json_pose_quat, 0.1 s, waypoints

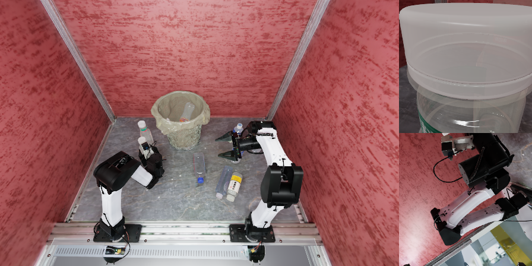R 288 -152 279, -1 96 -26, -50 -23 -83, 69. L 403 243 101, 83 56 -8, 56 -83 -1, 54. Camera -126 -60 885, 64 -1 -77, 0 -100 1
{"right": {"position": [0.288, -0.152, 0.279], "rotation": [0.585, -0.768, 0.204, 0.162], "gripper": 0.069}, "left": {"position": [0.403, 0.243, 0.101], "rotation": [0.202, -0.702, -0.213, -0.649], "gripper": 0.054}}

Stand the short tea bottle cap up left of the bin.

{"right": {"position": [0.288, -0.152, 0.278], "rotation": [0.583, -0.768, 0.210, 0.161]}, "left": {"position": [0.401, 0.244, 0.100], "rotation": [0.209, -0.704, -0.210, -0.645], "gripper": 0.042}}
